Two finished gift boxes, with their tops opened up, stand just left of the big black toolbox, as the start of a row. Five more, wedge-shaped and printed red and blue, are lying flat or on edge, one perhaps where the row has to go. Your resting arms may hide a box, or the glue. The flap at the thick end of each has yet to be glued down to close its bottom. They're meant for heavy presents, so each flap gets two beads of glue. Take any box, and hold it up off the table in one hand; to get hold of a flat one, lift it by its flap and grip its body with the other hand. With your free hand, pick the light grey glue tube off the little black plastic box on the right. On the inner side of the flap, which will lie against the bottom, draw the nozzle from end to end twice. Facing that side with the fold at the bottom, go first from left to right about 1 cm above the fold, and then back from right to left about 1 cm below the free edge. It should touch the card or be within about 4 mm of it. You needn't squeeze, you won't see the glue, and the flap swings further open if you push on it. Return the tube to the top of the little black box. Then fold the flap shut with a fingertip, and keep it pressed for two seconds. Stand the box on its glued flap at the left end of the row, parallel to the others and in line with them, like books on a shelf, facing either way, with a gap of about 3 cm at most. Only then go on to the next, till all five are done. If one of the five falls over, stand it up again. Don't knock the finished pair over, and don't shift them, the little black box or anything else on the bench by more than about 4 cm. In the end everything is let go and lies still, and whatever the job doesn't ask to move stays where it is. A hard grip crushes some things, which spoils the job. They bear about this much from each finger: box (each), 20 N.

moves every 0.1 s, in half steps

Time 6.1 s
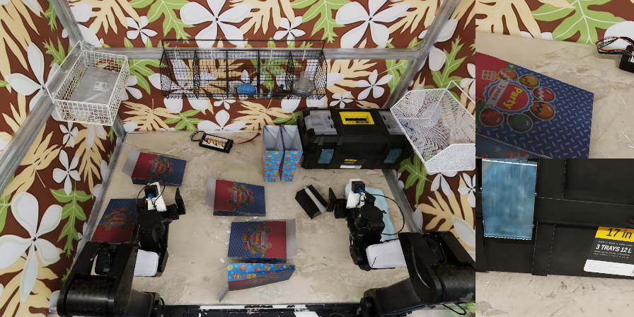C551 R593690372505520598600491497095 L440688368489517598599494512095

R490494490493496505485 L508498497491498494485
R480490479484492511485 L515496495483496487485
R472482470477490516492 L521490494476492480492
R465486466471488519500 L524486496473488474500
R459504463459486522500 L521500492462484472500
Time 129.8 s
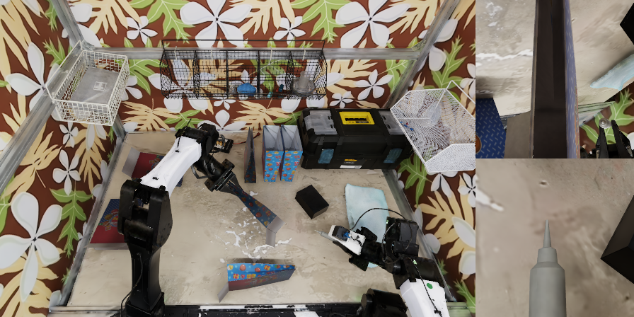C551 R576691329452568555548468582017 L504677360568569476566458562020

R535472536506508501500 L519502517501492504500
R532470543508508501500 L518506519499490506500
R539468556508512501500 L518504521499490506500
R555468571507520503500 L523504524499490508500
R543472557508514501500 L516510522501492508500
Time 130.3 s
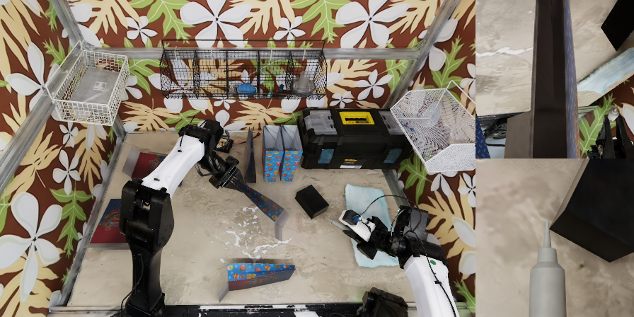C551 R585691337457570557558473577017 L508674362569570479562459566020

R538472564508518501500 L516516522499492508500
R537474573505522503500 L516522523496490511500
R546474589503528504500 L519520525496488511500
R538482601499532504500 L523520528496488511500
R525488603495534507500 L523526528496486513500
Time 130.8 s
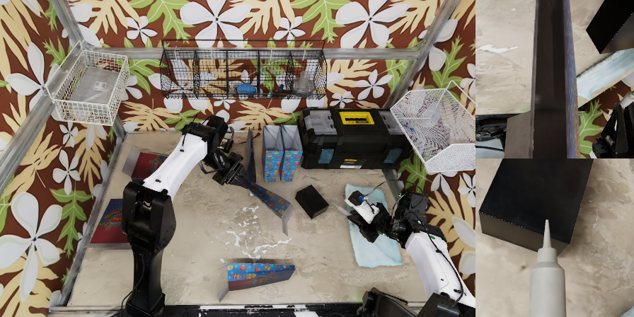C551 R591692349462572558570481569017 L511672364569571482559461571020

R513486597497532507500 L522530531496486513500
R494486592499532508500 L522530531496486513500
R473492586500530510500 L522528531496486511500
R456496581498530513500 L522528533496486511500
R448496572501528514500 L522528531496486511500
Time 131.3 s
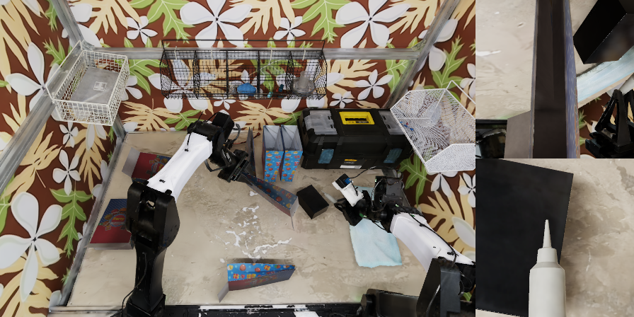C551 R583696362464574556579493560017 L514671367568572486555464576020

R445492567502528514500 L524528532496486513500
R444488559506524513500 L522528531496488513500
R459486552508520509500 L517530527496490511500
R472492546507518507500 L517532525496490511500
R479496540509516504500 L517532525494488511500
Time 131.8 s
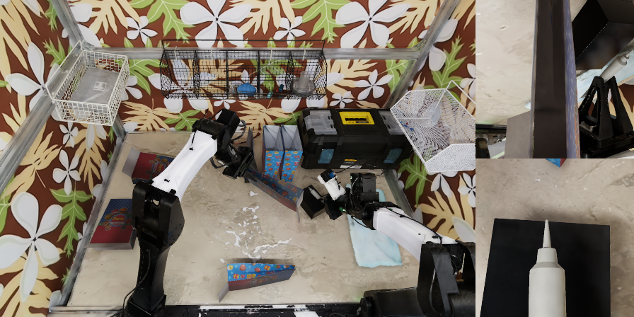C551 R573700367464574557585501553017 L518670369567574489550466580020

R478500536509512504500 L519530525496488511500
R481498530511508502500 L516530523496490511500
R492502524508506501500 L514532522496490511500
R499508518508506499500 L514532524498492511500
R503510516508504499500 L512534520496492511500
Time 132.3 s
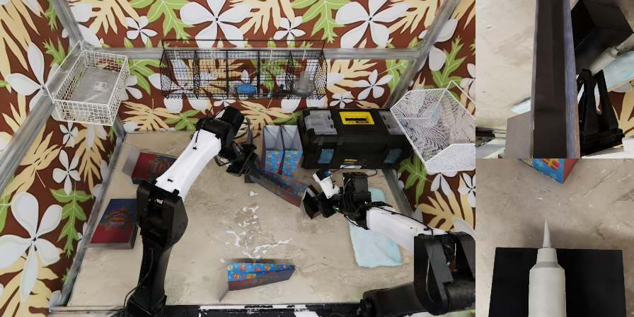C551 R570702370464572559586503550017 L520669372566575491547468582020

R502514512508504499500 L514534520496492511500
R501510514508502499500 L512534520496492511500
R501510514508502497500 L512534520496492511500
R501502516508502497500 L509536517496494511500
R501498514508502497500 L506536513498496511500
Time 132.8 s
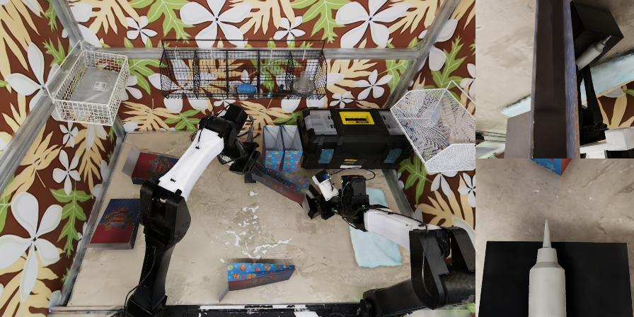C551 R570705370464572559587502550017 L522669373566575493544469584020

R502498510506502497500 L504536511498498511500
R502498510506502497500 L504536511497498509500
R502498510 L504536511497498509500
R501498508 L504536511497498509500
R501498508 L504532511499500508500
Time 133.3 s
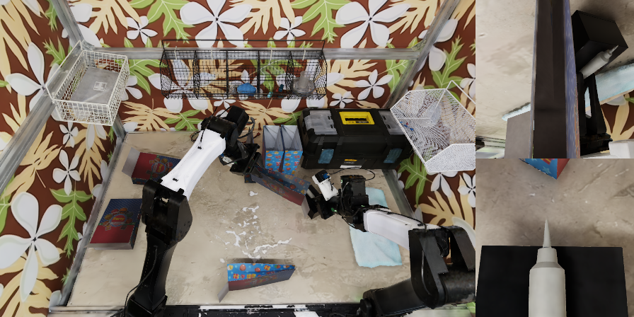C551 R570705371465571561587501549017 L522672374563577492545472585020

R501498506 L503520508
R501498504 L501504506
L498496502
L500494502
hold
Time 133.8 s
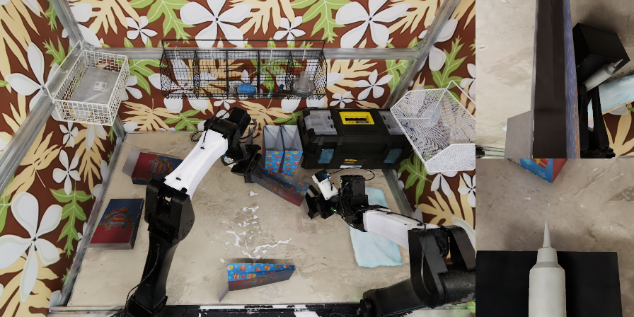C551 R570705371466571562587500549017 L522674375562578493545473585020

hold
hold
hold
hold
R500500500500498500535
R500500500500498500535
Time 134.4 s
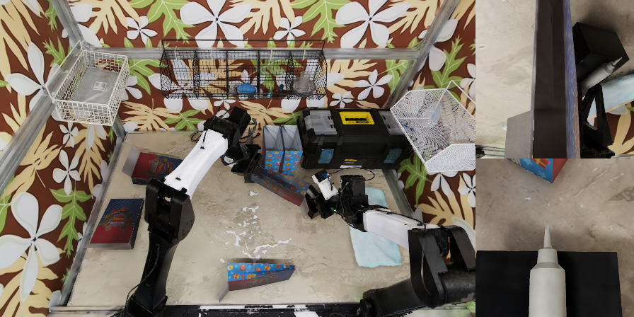C551 R570705371466571562587500549041 L522673375562578493545473585020

R500500500500498500520
hold
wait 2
R501474496
R503448491
R518422476503504495500
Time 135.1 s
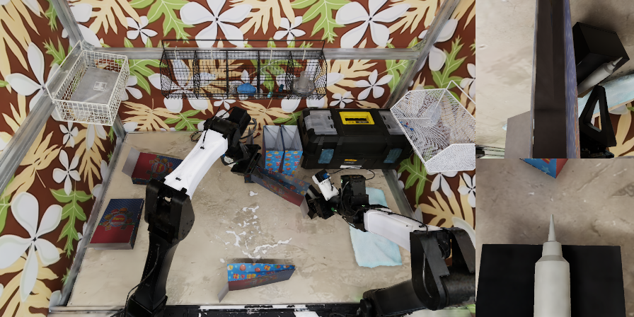C551 R570703370466572561587500549052 L522673374562578493545472585020

R535398467510506490500
R543412446516512485500
R545436431515514479500
R540462420510516478500
R527488410506516479500
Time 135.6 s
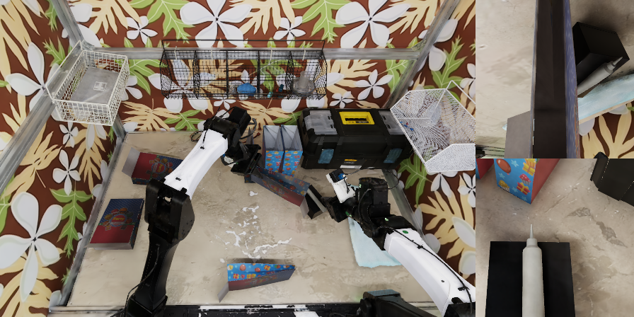C551 R576684361474563573589486543052 L522673374562578493545472585020

R510496407507514482500
R500500407507514484500
R492502412508514488500
R486506419509514492500
R492512434505516493500
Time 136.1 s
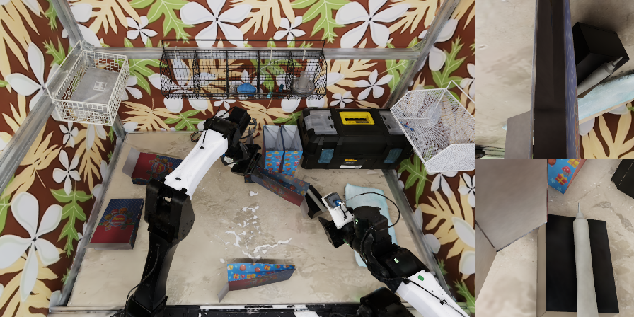C551 R568681342474557578586477545052 L522673374562578493545472585020

R490514443506518497500
R485506448510518498500
R469506451513512502500
R465500462515512503500
R482494481513518506500
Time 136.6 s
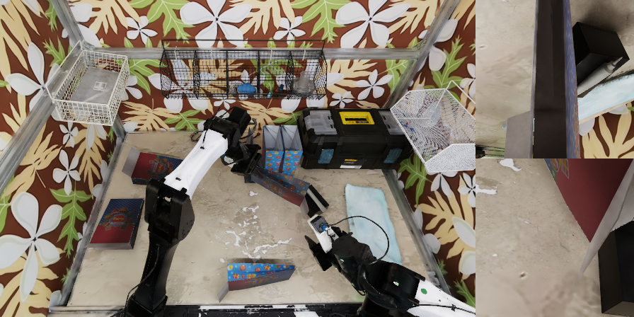C551 R555683330468553579582474551052 L522673374562578493545472585020

R471486499516514509500
R457476512517506515500
R440468515520498519500
R440468539518498519500
R449470564515500518500
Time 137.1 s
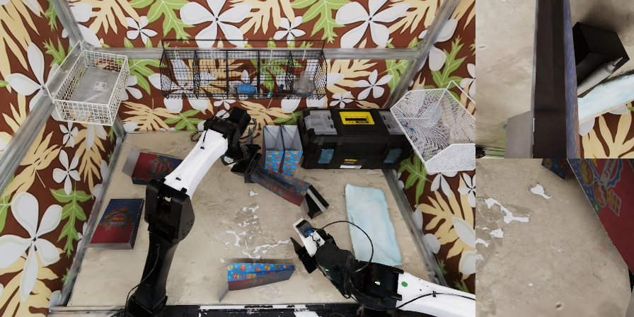C551 R545683331464548580582474552052 L522673374562578493545472585020

R468474559511502514500
R487466553511500514500
R503456548511496514500
R527452546510498512500
R541454535508496509500
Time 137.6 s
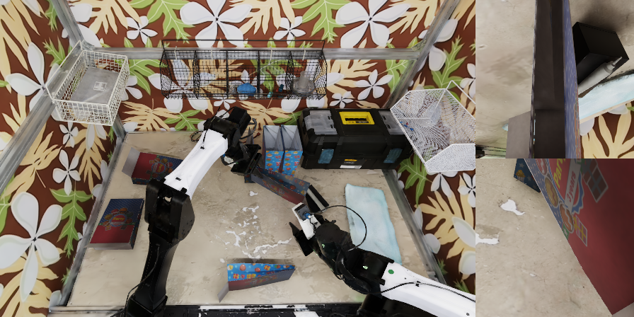C551 R548682342466546582584476548052 L522673375562578493545472585020

R536452532508492509500
R531460535507492505500 L497504496
R513474526502492502500 L498504498
R494476525504490501500 L498502498
R485474527505492503500 L500502498
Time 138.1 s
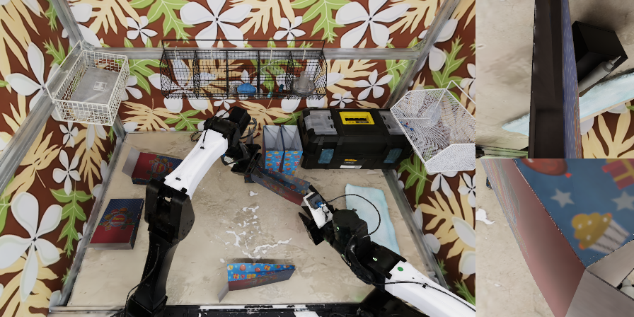C551 R554680348465546582584476549052 L522673375562578493545472585020

R483472531507494505500 L500502498
R487464531509498506500
R487460527512498508500
R486462525512500508500
R486466525511500506500
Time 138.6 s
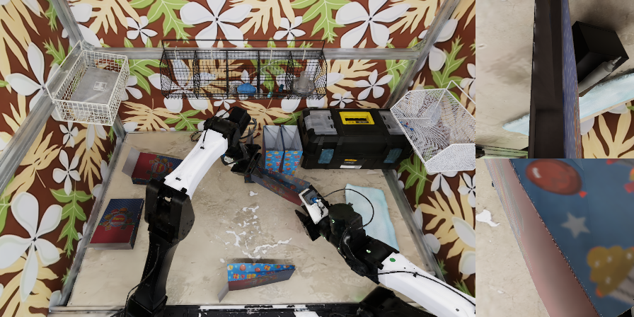C551 R552682351464548580582477552052 L522673375562578493545472585020

R484468525511502506500
R484468525511502506500
R490464522512502508500
R493462519512502508500
R495460515512502508500
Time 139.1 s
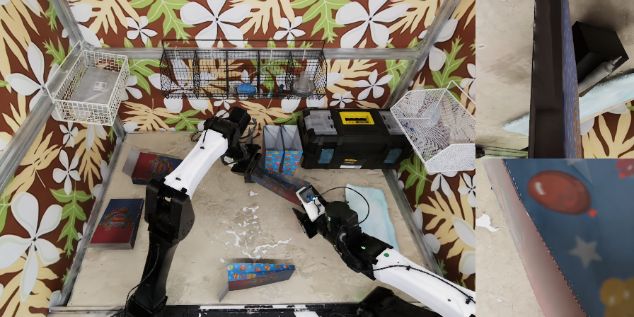C551 R550682353463547580582477552052 L522673375562578493545472585020

R494462513511502506500
R496466511509502506500
R496466513509502506500
R498470511509502504500
R497476507507502505500
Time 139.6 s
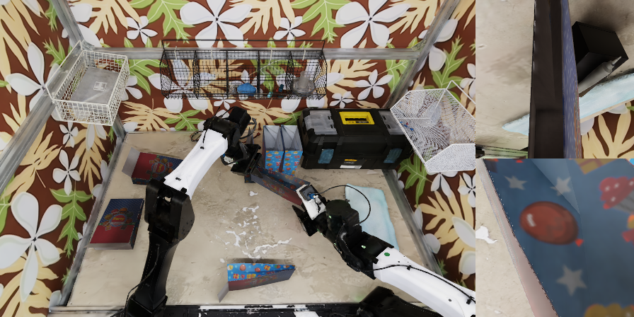C551 R550680354463545581583477551052 L522673375562578493545472585020

R499482504505502503500
R499484504
R499484504
R499488504
R500490502
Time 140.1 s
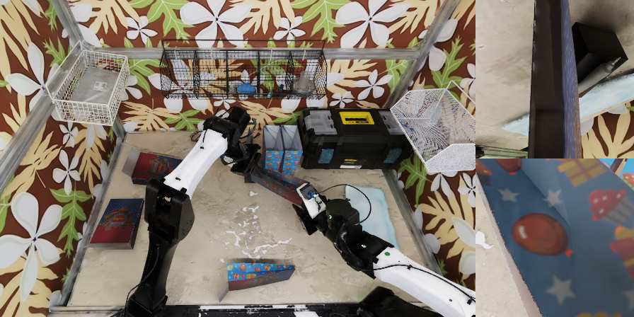C551 R550679354463544582583476550052 L522673375562578493545472585020

R500492502
R498494500
hold
hold
hold
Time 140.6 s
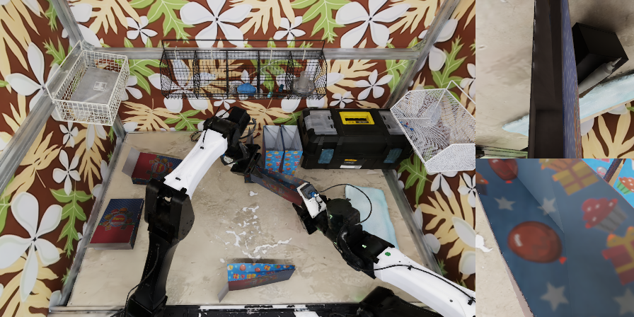C551 R550678355463543582584477550052 L522673375562578493545472585020

hold
hold
hold
hold
hold
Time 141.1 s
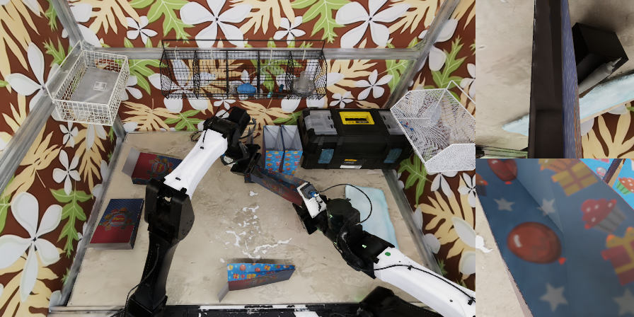C551 R550678355463543582584477549052 L522673375562578493545472585020

hold
hold
hold
hold
hold
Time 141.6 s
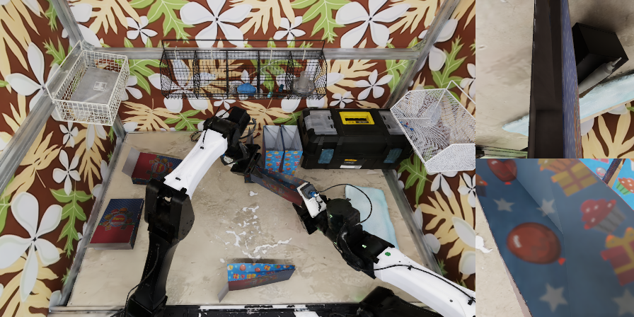C551 R550678355463543582584477549052 L522673375562578493545472585020

hold
hold
hold
hold
hold
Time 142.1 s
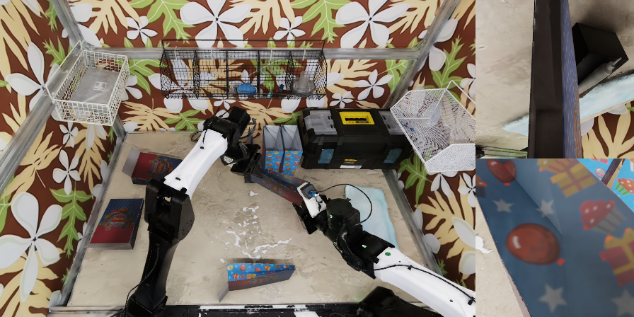C551 R550678355464543583584477549052 L522673375562578493545472585020

hold
hold
hold
hold
R516516497500500500495
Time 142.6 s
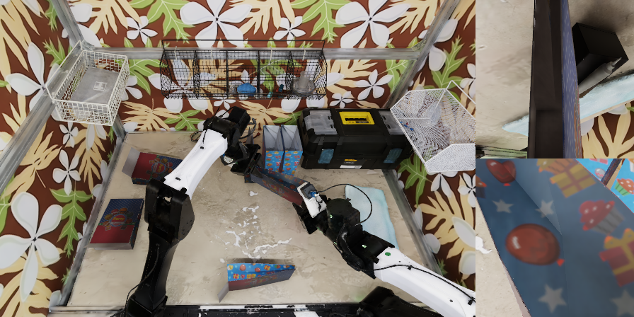C551 R550678355464543583584477549051 L522673375562578493545472585020

R531532492500500500495
R550532473500498500494
R564544448493496495494
R564550438488494492494 L495500505
R557562435479492487494 L491498504502498502500
